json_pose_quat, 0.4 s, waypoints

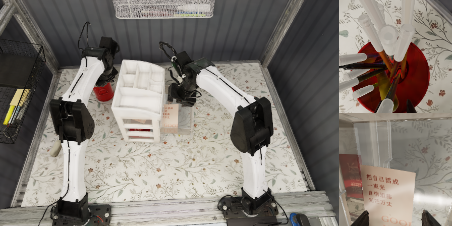R 395 -59 138, 11 29 -95, -11 -95 -30, 55. L 537 261 135, 35 32 -88, 70 -72 2, 25. Camera -94 -2 851, 53 -3 -85, -5 -100 0
{"right": {"position": [0.395, -0.059, 0.138], "rotation": [0.150, -0.986, 0.062, -0.049], "gripper": 0.055}, "left": {"position": [0.537, 0.261, 0.135], "rotation": [0.084, -0.898, -0.366, -0.230], "gripper": 0.025}}

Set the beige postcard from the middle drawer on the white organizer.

{"right": {"position": [0.395, -0.054, 0.091], "rotation": [0.174, -0.983, 0.058, -0.031]}, "left": {"position": [0.537, 0.268, 0.129], "rotation": [0.091, -0.898, -0.366, -0.227], "gripper": 0.024}}
